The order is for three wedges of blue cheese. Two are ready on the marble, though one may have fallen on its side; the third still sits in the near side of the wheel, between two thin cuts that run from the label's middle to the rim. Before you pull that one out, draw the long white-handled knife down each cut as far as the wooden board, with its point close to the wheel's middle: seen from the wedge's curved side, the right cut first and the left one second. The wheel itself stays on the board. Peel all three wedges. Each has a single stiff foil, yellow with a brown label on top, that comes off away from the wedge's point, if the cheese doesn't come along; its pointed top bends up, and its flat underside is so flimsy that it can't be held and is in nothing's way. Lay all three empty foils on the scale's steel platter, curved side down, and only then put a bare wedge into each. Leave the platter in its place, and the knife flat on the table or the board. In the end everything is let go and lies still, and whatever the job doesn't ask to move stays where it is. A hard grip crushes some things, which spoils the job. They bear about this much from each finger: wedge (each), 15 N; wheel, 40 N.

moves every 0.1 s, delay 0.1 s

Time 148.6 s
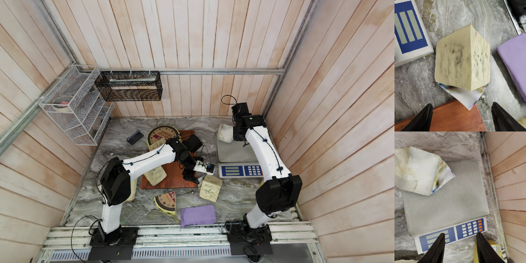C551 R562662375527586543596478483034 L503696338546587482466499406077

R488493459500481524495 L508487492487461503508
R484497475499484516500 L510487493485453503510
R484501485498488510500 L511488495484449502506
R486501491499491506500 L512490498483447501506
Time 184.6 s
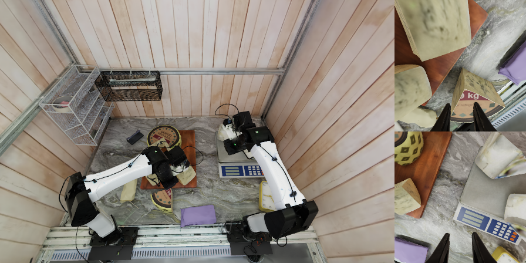C551 R537660360482590540593502537025 L466690326506600505560500420030

L507506505
L504504503
L502501502
hold
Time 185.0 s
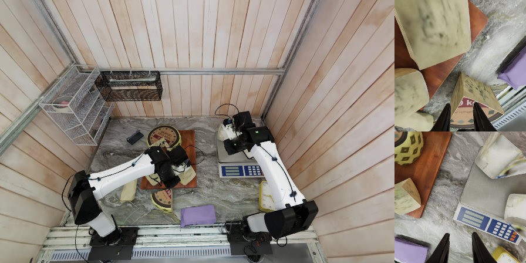C551 R537660360482590540593502537025 L468692327508600504561499421030

hold
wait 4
L497511498500493501500
L495522496500485501500
L495530495501484500500
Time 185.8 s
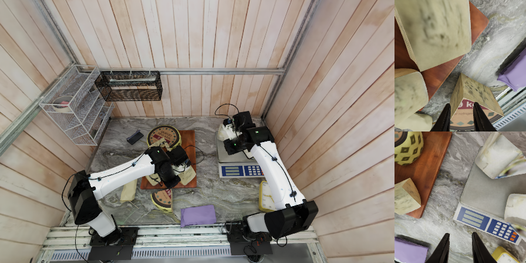C551 R537660360482590540593502537025 L468694327507600504564498423030

L498528498502487499500
L502521501504491497500
L504516503505495496500
L501509499505498497500
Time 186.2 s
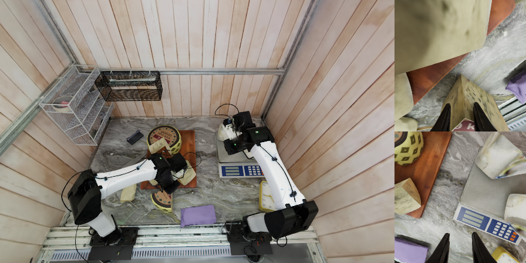C551 R537660360482590540593502537025 L465705324505600502573498432030

L497502493504500498500
L499497487503510500500
L502495482502519501500
L506495479501528502500
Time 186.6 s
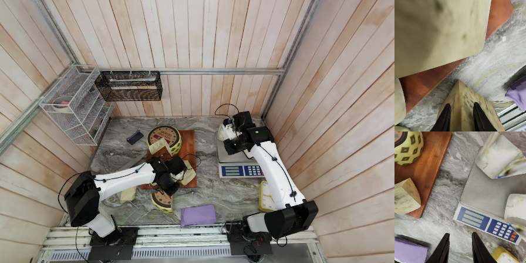C551 R537660360482590540593502537025 L467707323509600505572497431030

L509495479502534502500
L510496477501538502500
L510496475500540502500
L508496474500540501500
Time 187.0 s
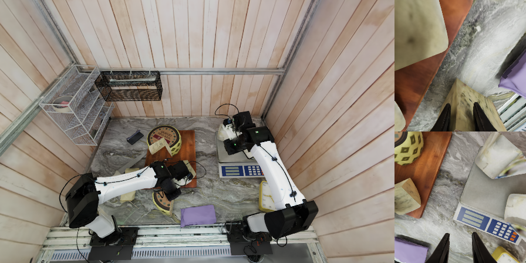C551 R537660360482590540593502537025 L470707319509599504550499413030

L507496473500540501500
L504496472499541501500
L503496470499541501500
L500496469498541501500
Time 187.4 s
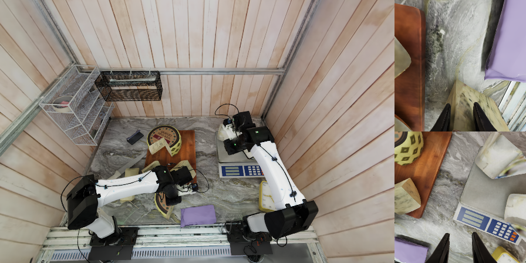C551 R537660360482590540593502537025 L473707314510600502516501401030

L498496467498541501500
L495496467498540501500
L492496469498538502500
L488494478497529502500
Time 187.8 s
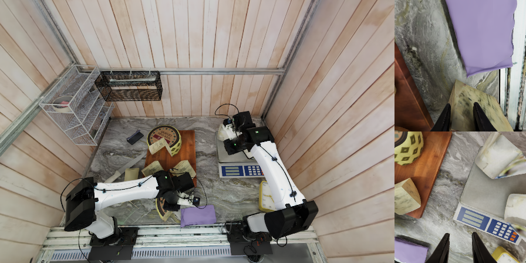C551 R537660360482590540593502537025 L474707308509600500480501402030

L484492487497520502500
L480489493498512502500
L477487495498508502500
L475486497499505502500
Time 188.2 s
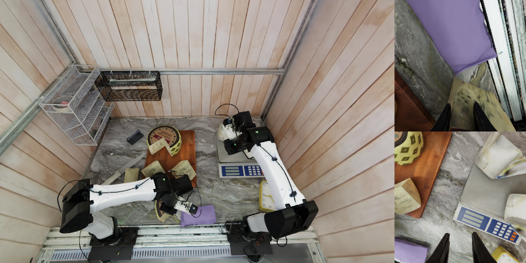C551 R537660360482590540593502537025 L473705305510599496462500407030

L474487497499504503500
L472489497499503504500
L471491497499503505500
L469492498499503505500
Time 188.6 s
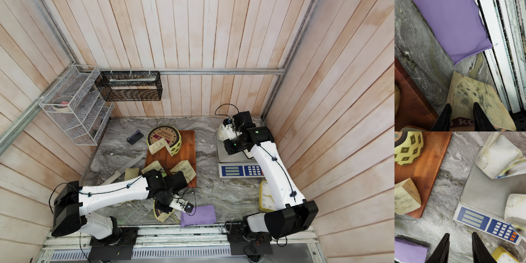C551 R537660360482590540593502537025 L469701306512599496461501408030

L468493498499503505500
L468493498499503505500
L469494497499503505500
L470495497499503505500
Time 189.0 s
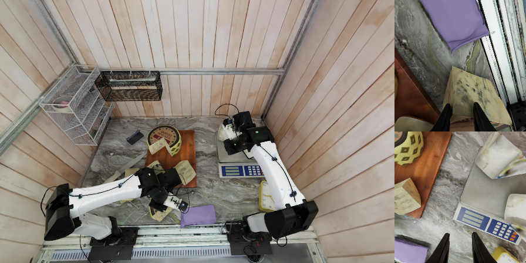C551 R537660360482590540593502537025 L463699307512599496461500408030

L470497497499503505500
L470498497499503505500
L469499497499503505500
L469500497499503505500
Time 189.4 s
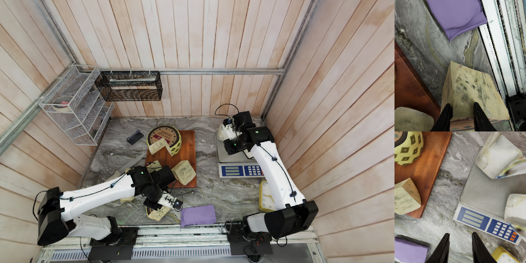C551 R537660360482590540593502537025 L458697307512599496462501408030

L470500497499503505500
L475494496499504506500
L480489495499504506500
L485482494499504505500
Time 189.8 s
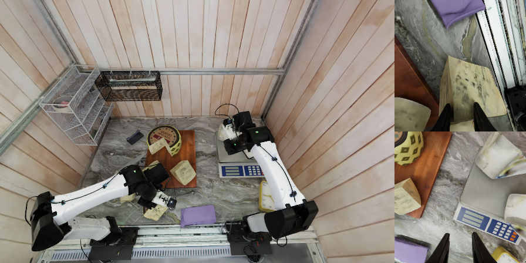C551 R537660360482590540593502537025 L452696308511599496462500408030

L489475496500503503500
L488479499500501498500
L483487501500499495500
L473494501497496490500
